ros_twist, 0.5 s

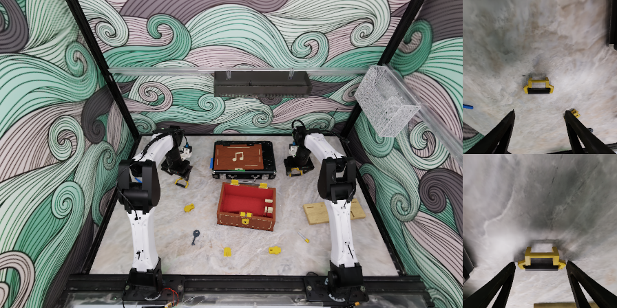R 480 -260 18, -1 0 -100, 11 -99 0, 78. L 420 275 75, -1 0 -100, -38 -93 0, 74. Camera -139 40 871, 65 1 -76, 0 -100 0

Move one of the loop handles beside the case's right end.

right_twist: {linear: {x: 0.000, y: 0.000, z: 0.004}, angular: {x: 0.00, y: -0.01, z: 0.00}}
right_gripper: {position: 0.022}
left_twist: {linear: {x: 0.000, y: 0.000, z: 0.000}, angular: {x: 0.00, y: 0.00, z: 0.00}}
left_gripper: {position: 0.074}
